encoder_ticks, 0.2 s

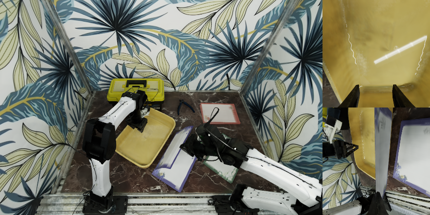R joints 50 62 54 -36 -6 83, 195 -47 216, 36 61 -70, -36 -60 -71, 0. L joints -20 114 97 -74 1 10, 351 175 109, -5 -1 -100, -50 -87 3, 47. Camera -112 55 883, 62 -1 -78, -1 -100 1
2612,2756,2660,1638,1977,2988,0,1822,3347,3153,1203,2062,2160,47

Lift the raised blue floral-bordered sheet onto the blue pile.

2629,2711,2601,1688,1981,3008,0,1845,3325,3193,1159,2044,2194,47
